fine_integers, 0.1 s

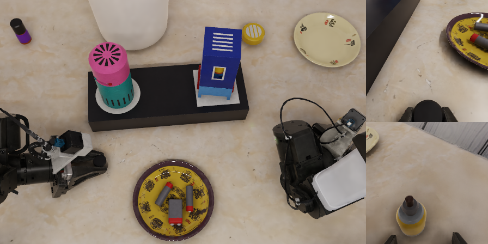R 299 -335 19, 62 -67 -41, -72 -69 4, 53. L 247 150 17, 23 -87 -43, -96 -27 2, 25. Camera 3 -2 745, 41 -2 -91, -1 -100 2
29858,-33494,1853,21409,-8796,13531,5332,24658,14962,1709,17680,-13323,10986,2527

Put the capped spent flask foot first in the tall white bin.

31544,-33580,1894,21660,-8871,13932,5232,24621,14961,1706,17695,-13292,10965,0
